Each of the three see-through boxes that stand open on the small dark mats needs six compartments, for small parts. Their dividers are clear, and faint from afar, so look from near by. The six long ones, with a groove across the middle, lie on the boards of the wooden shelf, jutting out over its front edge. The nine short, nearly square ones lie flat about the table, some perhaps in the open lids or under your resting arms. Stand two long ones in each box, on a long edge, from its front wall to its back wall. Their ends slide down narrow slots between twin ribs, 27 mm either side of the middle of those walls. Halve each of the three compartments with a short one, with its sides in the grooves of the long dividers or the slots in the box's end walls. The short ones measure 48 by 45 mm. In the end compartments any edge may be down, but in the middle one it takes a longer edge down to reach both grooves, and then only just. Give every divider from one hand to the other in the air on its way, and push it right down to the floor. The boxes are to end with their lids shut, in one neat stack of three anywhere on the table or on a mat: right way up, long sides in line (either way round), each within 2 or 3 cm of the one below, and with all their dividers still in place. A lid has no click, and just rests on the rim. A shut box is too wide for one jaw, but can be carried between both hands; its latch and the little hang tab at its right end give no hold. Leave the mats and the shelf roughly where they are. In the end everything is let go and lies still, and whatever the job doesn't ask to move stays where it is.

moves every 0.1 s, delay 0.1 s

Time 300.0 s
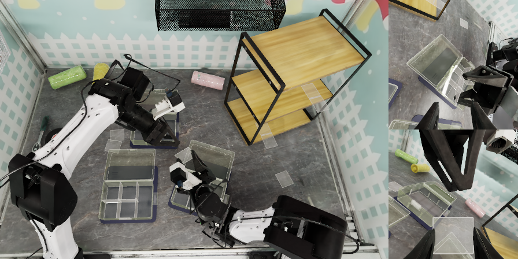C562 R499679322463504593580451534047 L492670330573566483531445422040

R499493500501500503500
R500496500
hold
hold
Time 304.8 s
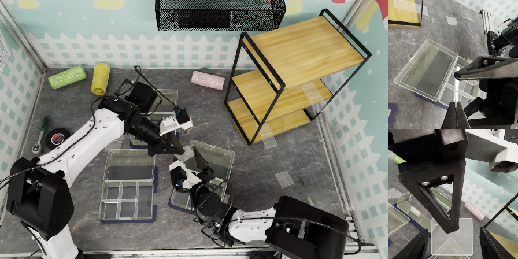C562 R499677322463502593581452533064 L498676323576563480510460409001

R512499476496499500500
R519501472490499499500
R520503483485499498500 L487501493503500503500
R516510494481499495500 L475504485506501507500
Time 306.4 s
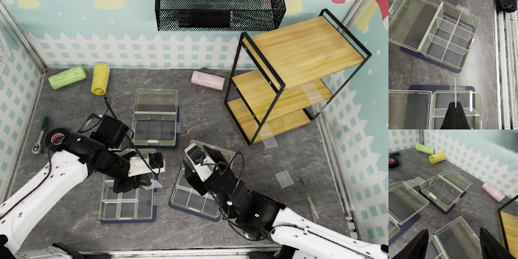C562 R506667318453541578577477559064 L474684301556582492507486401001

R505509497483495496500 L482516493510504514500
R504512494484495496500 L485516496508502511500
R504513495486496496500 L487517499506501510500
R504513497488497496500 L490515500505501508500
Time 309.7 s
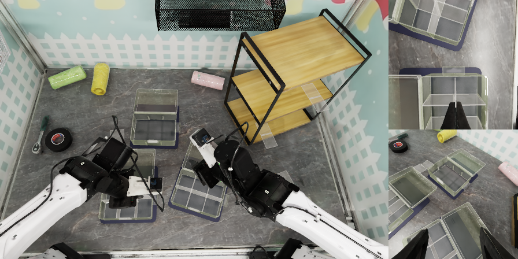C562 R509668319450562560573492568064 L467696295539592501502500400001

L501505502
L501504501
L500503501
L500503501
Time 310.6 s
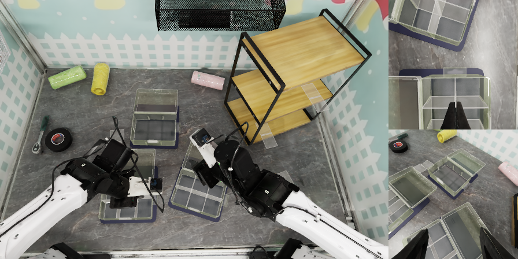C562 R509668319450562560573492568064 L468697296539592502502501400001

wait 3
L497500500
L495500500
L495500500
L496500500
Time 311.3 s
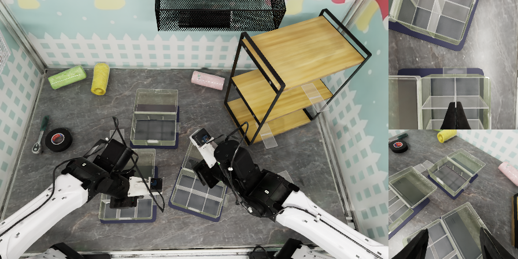C562 R509668319450562560573492568064 L467697296539592501503500400001

L498502499500500501500
L499505498500501503500
L502505499500500507500
L504505500500500511500
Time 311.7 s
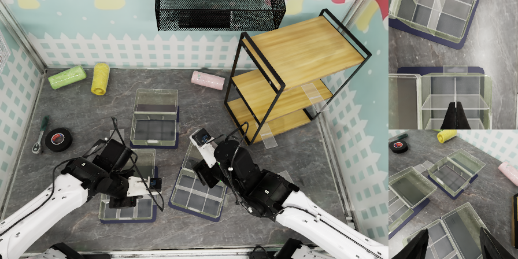C562 R509668319450562561573492568064 L467698296538593501503500400001

L504504501500499513500
L502498504501498509500
L500495504501498505500
L499494503501498503500
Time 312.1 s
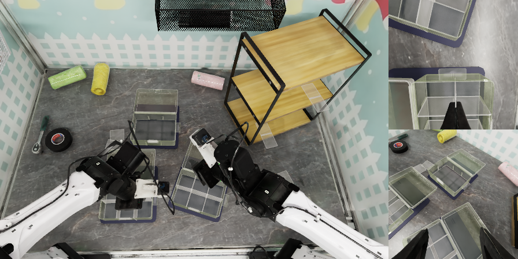C562 R509668319450562561573492568064 L468701295528596500502499400001

L500494503
L500494503
L500495503
L500496502
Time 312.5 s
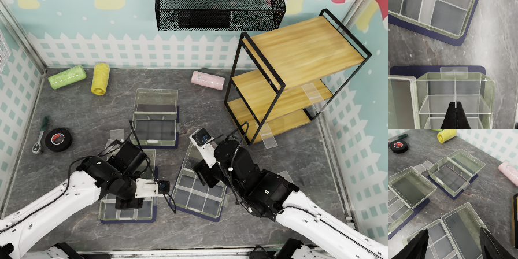C562 R509668319450562561573492568064 L468700295526597501503500400001

L500498501
hold
hold
hold
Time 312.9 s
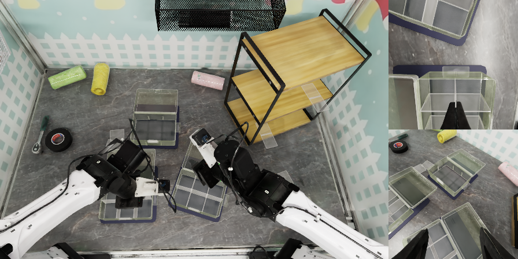C562 R509668319450562561573492568064 L468700296526597501503500400001

hold
L500501500
L499502500
L499502500
L499502500
L499503499
L500502499
L500502500
L499502500
L499502500
L500502499
L500502499
L500502499
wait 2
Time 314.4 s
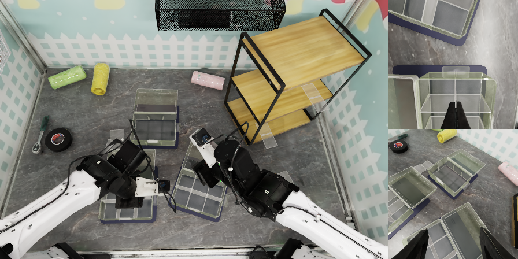C562 R509668319450562561573492568064 L468700296526597501503500400001

hold
hold
L500501499500501499500
L500502500
L500502500
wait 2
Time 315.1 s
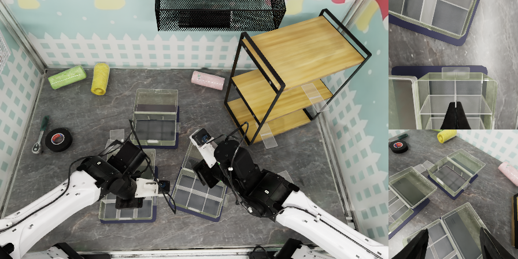C562 R509668319450562561573492568064 L468701296526597501503501400001

hold
L500500499
hold
L500503499
L500505499
L500507500
L500507500
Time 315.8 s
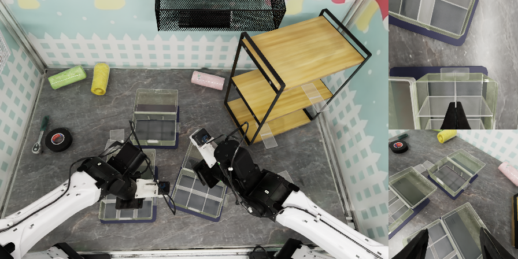C562 R509668319450562561573492568064 L468702295526596501502501400001

L500505501
L500503501
hold
hold
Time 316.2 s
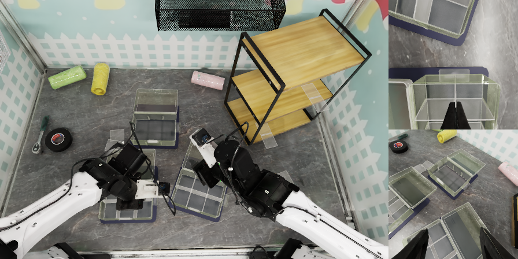C562 R509668319450562561573492568064 L468703295527596501502500400001

hold
L500504501
L500508501
L500510501
L500510502
L500508502
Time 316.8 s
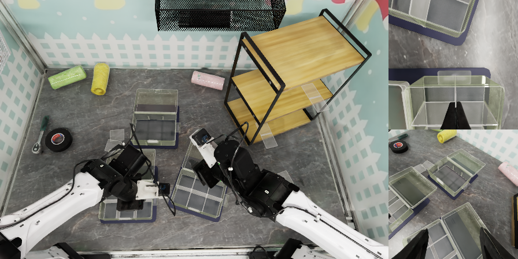C562 R509668319450562561573492568064 L468706295526596500502500400001

L500508502
L500508501
L500506501
L500504501
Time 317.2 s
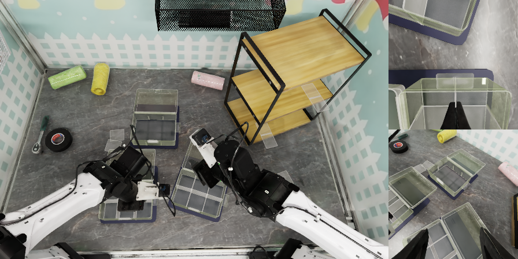C562 R509668319450562561573492568064 L468708295527596500502500400001

L500504501
L500504501
L500504501
L500504501
L500504501
L500504501
L500504501
L500504501
L500504501
L500503501
L500504501
L500504501
R502509488499494500500 L500502501500500500540
R504517476498489500500 L500501501500500500540
R506523468498485500500 L500499500500500500535
R506527463498483500500 L501497501500500500511
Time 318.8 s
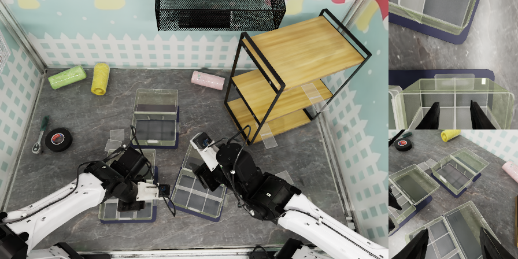C562 R510671315447562557570494572064 L468709295526596500502499400041

R504527462498481501500 L501497501500500500506
R503526464498481501500 L501497501
R503526463498480501500 L501488501
R503526462498479501500 L501480501
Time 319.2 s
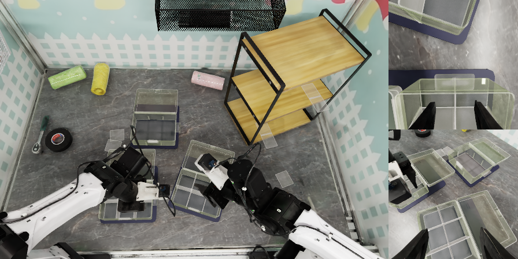C562 R513678305438563546557496582064 L468709295526596500502499400049

R503526462498480501500 L501475501
R503527461497479501500 L499468504500497498500
R503528459497479501500 L495464504498495496500
R504527461497480501500 L494463504497494495500
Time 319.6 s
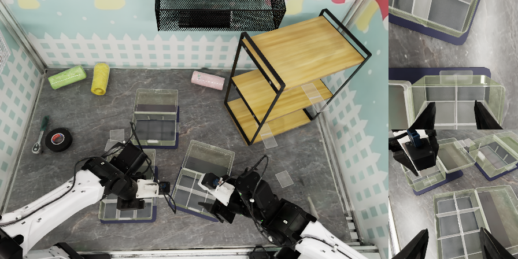C562 R515686294430563533542499591064 L468704296526597499503499400049

R502519472498485501500 L491473505493490492500
R500511483499490500500 L488483504490487490500
R500506490499494500500 L485491506487483488500
R501506493499496500500 L487493507487483486500
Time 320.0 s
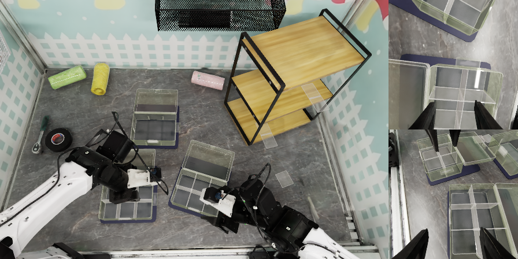C562 R515690287426563523530501595064 L463698300532595498517492402049

R501506494499497499500 L489494508486483485500
R502506494 L490495508486483485500
R502506495 L491494509486482485500
R502505496 L492492510487482484500
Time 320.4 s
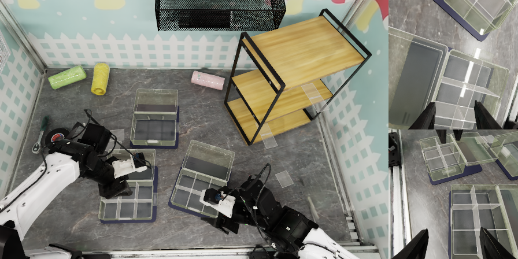C562 R515690287425563522529501596064 L456699304544590495535478409049

R501504497 L492491512487481484500
R501502498 L492491513487481484500
R501502499 L491491513487481484500
L491491513487481484500
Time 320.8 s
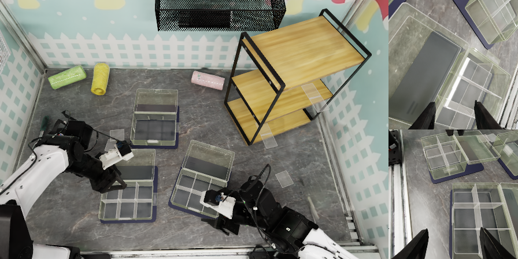C562 R515691286425563521528501596064 L450699308557582495549462421049

L491490513486481484500
L491490513486481484500
L490490514486480484500
L490490513486480484500
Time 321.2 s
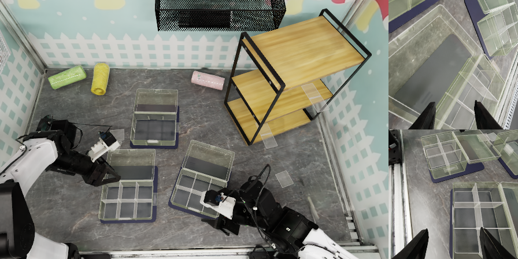C562 R516691286426563521528501596064 L444700313569573500558445440049

L490490514486480484500
L490490515486480483500
L489490515486479483500
L489490515486479483500
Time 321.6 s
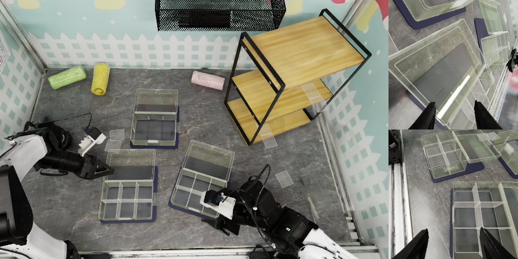C562 R516691286426564521528501596064 L439700317576565506561433458049

L488490515485479483500
L488490517485479483500
L494498513489484487500
L500504508492490490500
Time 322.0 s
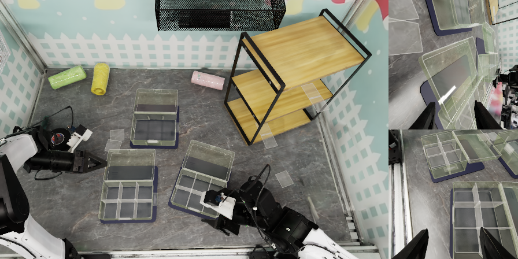C562 R516691286426564521528501596064 L433701322582555516557420482049

L504508505495494493500
L505511503496496494500
L505510501496497495500
L505507502498497495500
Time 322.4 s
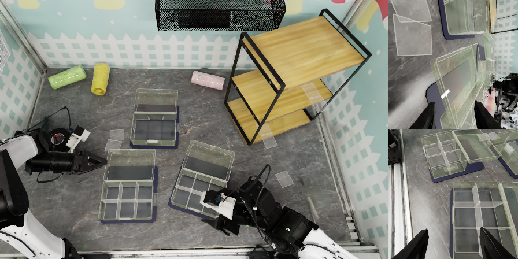C562 R516691286426564521528501596064 L433704323583553518555418487049

L505506501498497495500
L505506500498498495500
L504507501497498496500
L504505500497498496500
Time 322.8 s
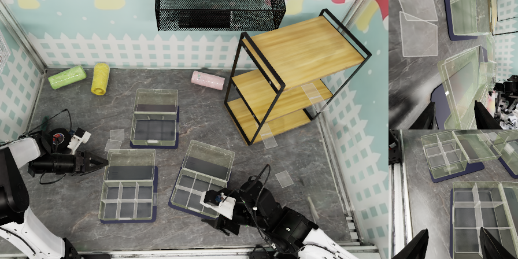C562 R516691286426564521528501596064 L433707323583552519554417488049

L504502499498498496500
L505499499498499496500
L505498499498499496500
L504497499498499496500
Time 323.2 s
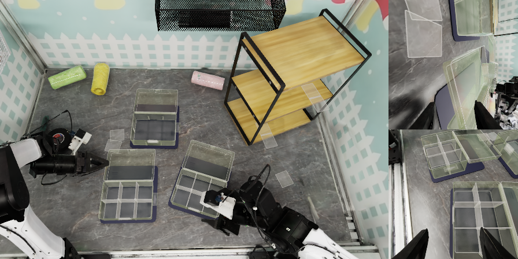C562 R516691286426564521528501596064 L433709324583552520554417488049

L505497499498499496500
L504497498498500497500
L503498498498500498500
L502499498
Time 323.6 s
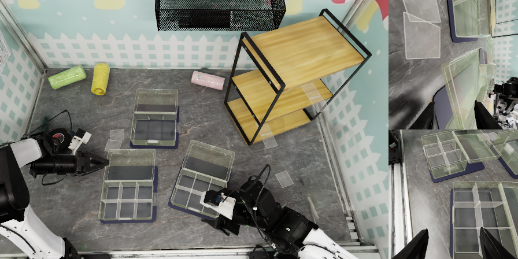C562 R516691286426564521528501596064 L433708324584550520553416489049

L502499498
hold
hold
hold
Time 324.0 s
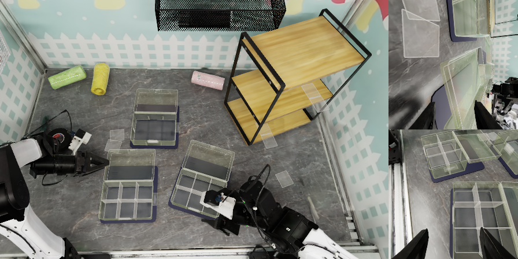C562 R516691286426564521528501596064 L434708324585549520552415490049

L502503498
L504505497
L509505498
L512503501
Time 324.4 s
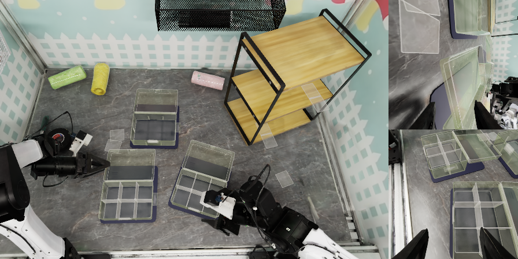C562 R516691286426564521528501596064 L435709322585549518551414492049

L515501504
L516498507504499501500
L512495509505499502500
L509496509505499502500
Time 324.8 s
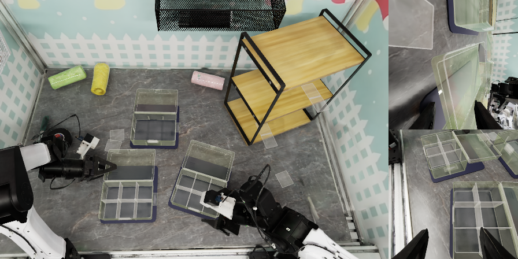C562 R516691286426564521528501596064 L441710321586549516550414494049

L503490510512502504500
L500484510519506506500
L499479509525510507500
L498476508529512508500
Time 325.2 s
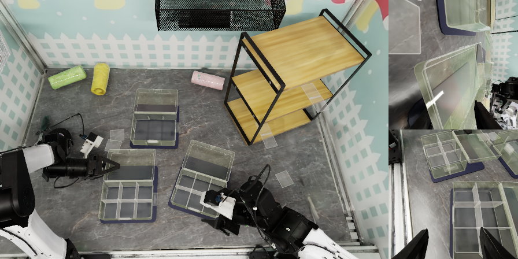C562 R516691286426564521528501596064 L442709322586549517551415488049

L498475505529513509500
L498474503530514509500
L498474500530515510500
L498476498530515510500
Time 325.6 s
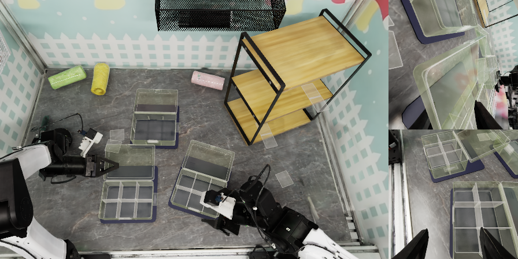C562 R516691286426564521528501596064 L443703321585549519553423464049

L497477495529515510500
L497478493529515511500
L496481490529515511500
L496482488529515511500
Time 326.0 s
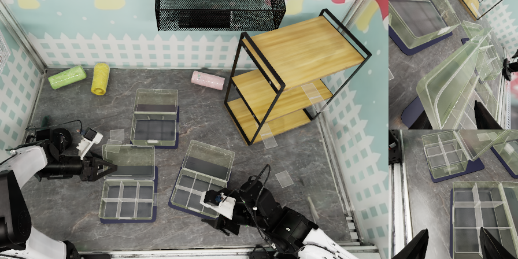C562 R516691286426564521528501596064 L443697319584550520551438440049

L496486484528515511500
L495488482527515511500
L494491480527514511500
L494492479527514511500
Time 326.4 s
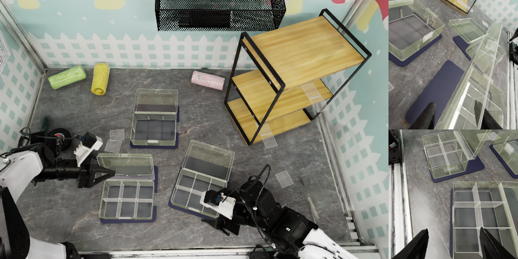C562 R516691286426564521528501596064 L443692315584551521545459420049

L494495478527515511500
L494497478526515511500
L494501478526515512500
L494503477526515512500
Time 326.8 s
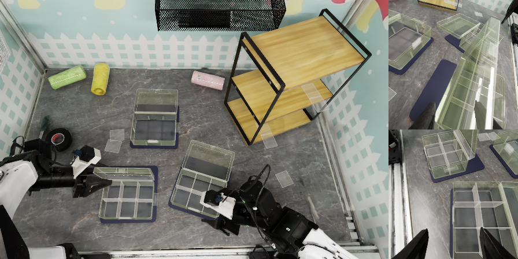C562 R516691286426564521528501596064 L443690307583551522534485407049

L491505481524507514500
L488507486522498516500
L486509491521491518500
L484510498519487520500
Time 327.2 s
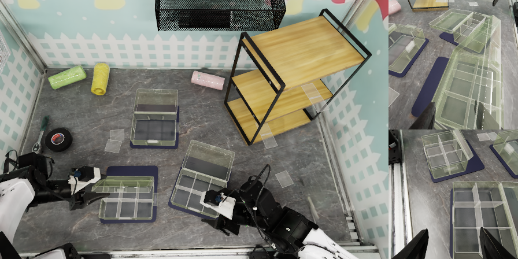C562 R516691286426564521528501596064 L442691301579554529532505405049

L482513504516484521500
L480515507513482521500
L477517509510482520500
L475518511507482520500
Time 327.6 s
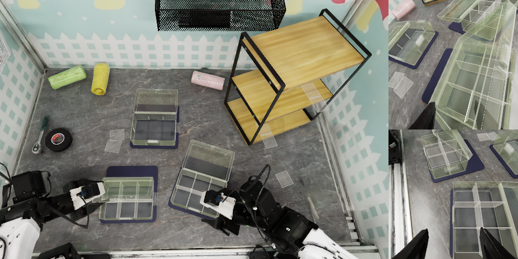C562 R516691286426564521528501596064 L441694298566559547539527412049

L477515512504485516500
L475511511502488512500
L475507509501491509500
L476503508502493507500
